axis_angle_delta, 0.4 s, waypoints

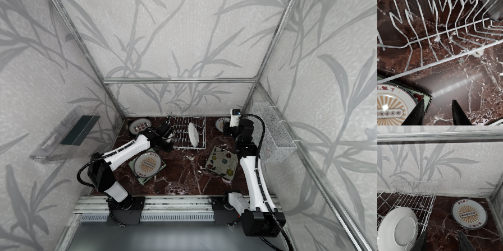R 360 -292 356, 95 13 -30, 12 -99 -5, 35. L 291 64 164, 25 -21 -94, -37 -92 11, 33. Camera -127 -72 905, 64 1 -77, 0 -100 -1

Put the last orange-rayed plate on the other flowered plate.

right position: 0.0 0.0 0.0; rotation: 0.09 0.99 -0.10 0.1; gripper: 3.6
left position: 9.1 -6.0 4.4; rotation: -0.97 0.21 0.09 32.2; gripper: 3.3
